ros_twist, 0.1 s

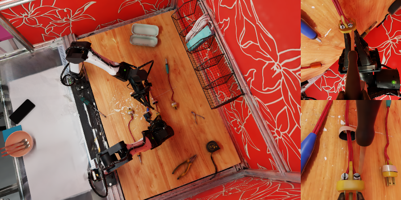R 383 -130 53, 35 72 -60, 84 4 54, 14. L 340 -45 133, 18 -86 -47, 75 -19 63, 18. Camera 246 -350 1400, 9 24 -97, 94 -33 1

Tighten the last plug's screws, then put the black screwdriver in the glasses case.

right_twist: {linear: {x: -0.003, y: 0.003, z: -0.006}, angular: {x: 0.02, y: 0.03, z: 0.01}}
right_gripper: {position: 0.007}
left_twist: {linear: {x: 0.005, y: 0.001, z: 0.005}, angular: {x: 0.00, y: 0.00, z: 0.00}}
left_gripper: {position: 0.006}
